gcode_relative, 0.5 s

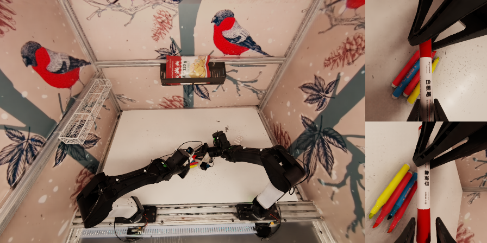R 280 -6 90, 10 86 -51, 41 43 81, 28. L 215 53 94, 42 -39 -82, -68 -74 0, 15. Camera -116 63 881, 64 0 -77, -2 -100 -1

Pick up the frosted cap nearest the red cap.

T1 G91 G1 X28.5 Y-61.5 Z12.1 A0.1 B1.2 C-8.0 S28.4
T2 G91 G1 X31.3 Y28.3 Z24.4 A0.7 B-2.3 C-11.1 S0.0
